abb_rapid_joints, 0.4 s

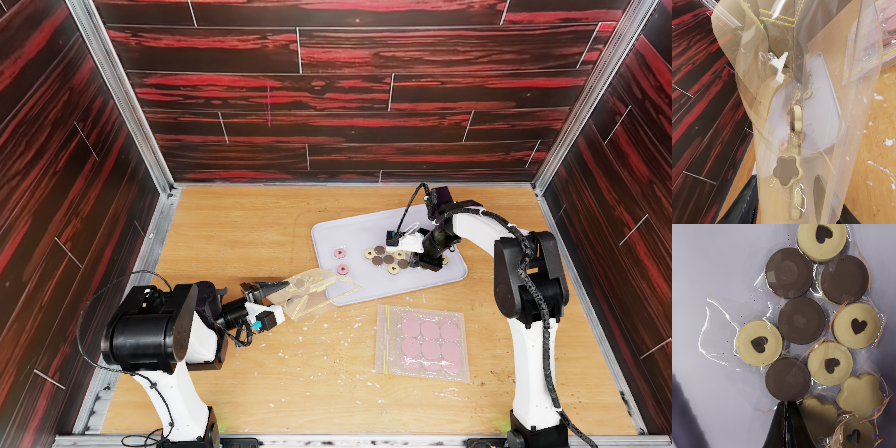R joints 11 130 98 -47 -18 -68, 446 -152 19, 9 34 -94, 99 -15 4, 0. L joints 2 105 17 75 63 61, 309 164 107, 47 -88 -10, -61 -24 -76, 36. Camera -126 52 899, 63 0 -78, 0 -100 0
T_ROB_R: MoveAbsJ [11.3,129.8,97.8,-47.5,-17.9,-68.3], vmax, fine, tool0;
T_ROB_R: g_MoveTo 0.0;
T_ROB_L: MoveAbsJ [1.7,104.7,17.4,75.0,62.8,61.3], vmax, fine, tool0;
T_ROB_L: g_MoveTo 36.4;

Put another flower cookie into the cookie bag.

T_ROB_R: MoveAbsJ [9.9,136.2,107.3,-52.1,-19.7,-66.4], vmax, fine, tool0;
T_ROB_L: g_MoveTo 32.2;
